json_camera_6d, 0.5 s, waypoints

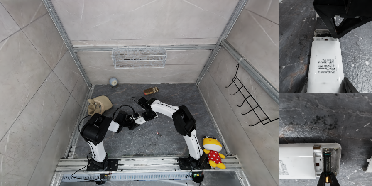R 76 219 951, 1 60 80, 91 -33 24, 10. L -18 244 949, 74 10 66, 42 70 -57, 53. Camera 907, -1 -63 -78
{"right": {"position": [0.076, 0.219, 0.951], "rotation": [-0.410, -0.727, 0.551, 0.912, -0.330, 0.242], "gripper": 0.010}, "left": {"position": [-0.018, 0.244, 0.949], "rotation": [0.520, -0.704, -0.484, 0.418, 0.703, -0.575], "gripper": 0.053}}

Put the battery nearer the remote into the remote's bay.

{"right": {"position": [0.076, 0.214, 0.942], "rotation": [-0.403, -0.729, 0.554, 0.915, -0.325, 0.238], "gripper": 0.015}, "left": {"position": [-0.018, 0.244, 0.949], "rotation": [0.519, -0.704, -0.484, 0.418, 0.704, -0.574], "gripper": 0.040}}
